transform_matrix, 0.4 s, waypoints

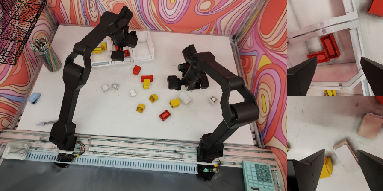R 295 -207 61, 5 8 -100, 16 -99 -7, 49. L 485 119 106, 29 -2 -96, -95 5 -29, 66. Camera -159 -29 811, 47 2 -88, 8 -100 2
right matrix: 0.986 0.155 0.053 0.295 0.151 -0.985 0.079 -0.207 0.065 -0.070 -0.995 0.061; gripper: 0.049
left matrix: -0.048 -0.954 0.294 0.485 -0.999 0.045 -0.016 0.119 0.002 -0.295 -0.956 0.106; gripper: 0.066

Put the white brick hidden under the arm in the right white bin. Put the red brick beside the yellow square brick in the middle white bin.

right matrix: 0.792 0.570 0.219 0.276 0.522 -0.818 0.241 -0.349 0.316 -0.076 -0.946 0.062
left matrix: -0.323 -0.925 0.199 0.388 -0.945 0.325 -0.021 -0.010 -0.045 -0.194 -0.980 0.088
